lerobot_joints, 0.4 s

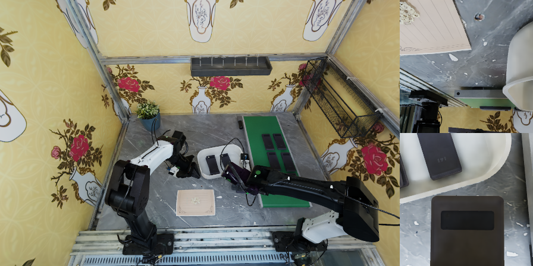R joints 58 85 58 -48 27 58, 224 -92 122, 51 -6 -86, -8 -100 2, 47. L joints -18 99 68 -59 41 -95, 251 102 122, -21 -61 -76, 96 -27 -5, 3. Camera -119 85 871, 64 0 -77, -2 -100 -2
{"right_j1.pos": 57.7, "right_j2.pos": 85.4, "right_j3.pos": 58.0, "right_j4.pos": -48.3, "right_j5.pos": 27.1, "right_j6.pos": 58.4, "right_grip.pos": 50, "left_j1.pos": -18.3, "left_j2.pos": 99.2, "left_j3.pos": 68.4, "left_j4.pos": -59.4, "left_j5.pos": 40.9, "left_j6.pos": -94.8, "left_grip.pos": 3}

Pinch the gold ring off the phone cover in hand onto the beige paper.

{"right_j1.pos": 45.3, "right_j2.pos": 71.3, "right_j3.pos": 44.3, "right_j4.pos": -43.0, "right_j5.pos": 21.2, "right_j6.pos": 43.4, "right_grip.pos": 4, "left_j1.pos": -19.1, "left_j2.pos": 88.7, "left_j3.pos": 53.7, "left_j4.pos": -53.3, "left_j5.pos": 34.0, "left_j6.pos": -94.9, "left_grip.pos": 0}
